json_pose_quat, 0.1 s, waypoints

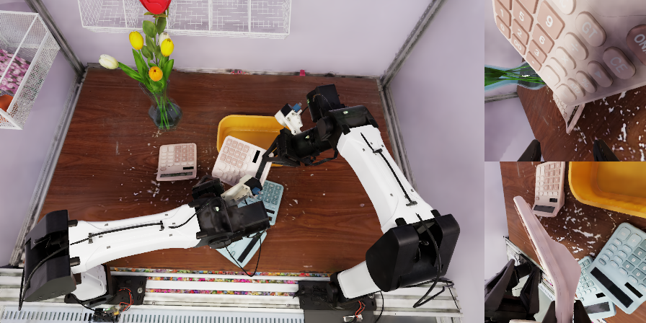R 301 -106 206, 0 71 -70, 9 -70 -71, 15. L 236 36 167, 77 21 -60, -52 -35 -78, 45. Camera -19 -35 840, 44 -1 -90, 2 -100 2
{"right": {"position": [0.301, -0.106, 0.206], "rotation": [0.385, -0.922, -0.041, -0.020], "gripper": 0.015}, "left": {"position": [0.236, 0.036, 0.167], "rotation": [0.323, -0.763, 0.468, -0.307], "gripper": 0.045}}

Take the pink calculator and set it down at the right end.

{"right": {"position": [0.279, -0.166, 0.194], "rotation": [0.255, -0.946, -0.201, -0.003], "gripper": 0.000}, "left": {"position": [0.236, 0.042, 0.168], "rotation": [0.327, -0.763, 0.467, -0.305], "gripper": 0.046}}
